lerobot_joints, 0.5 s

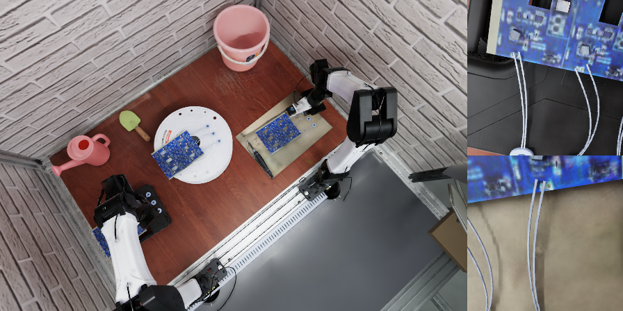R joints -32 104 62 -50 -5 -108, 263 -453 20, 1 9 -100, 97 -24 -1, 24. L joints -6 101 80 -70 -5 -108, 314 284 110, -1 8 -100, 98 20 0, 36. Camera 145 41 918, 17 -14 -98, -63 -78 0
{"right_j1.pos": -31.6, "right_j2.pos": 104.1, "right_j3.pos": 62.4, "right_j4.pos": -50.0, "right_j5.pos": -5.4, "right_j6.pos": -108.3, "right_grip.pos": 27, "left_j1.pos": -6.1, "left_j2.pos": 100.6, "left_j3.pos": 79.6, "left_j4.pos": -69.8, "left_j5.pos": -4.6, "left_j6.pos": -107.8, "left_grip.pos": 40}

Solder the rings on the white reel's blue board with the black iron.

{"right_j1.pos": -31.1, "right_j2.pos": 99.8, "right_j3.pos": 65.2, "right_j4.pos": -56.5, "right_j5.pos": -5.6, "right_j6.pos": -107.7, "right_grip.pos": 40, "left_j1.pos": -6.1, "left_j2.pos": 100.6, "left_j3.pos": 79.6, "left_j4.pos": -69.8, "left_j5.pos": -4.6, "left_j6.pos": -107.8, "left_grip.pos": 40}
